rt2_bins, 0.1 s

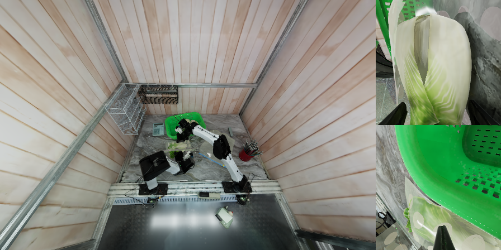R 338 141 89, -11 59 -80, 37 -72 -58, 0. L 266 142 44, 91 29 -29, -29 -6 -96, 72. Camera -128 64 886, 63 -2 -77, -2 -100 0

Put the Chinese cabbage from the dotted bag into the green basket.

0 128 128 128 128 128 128 255 130 129 128 128 128 128 57
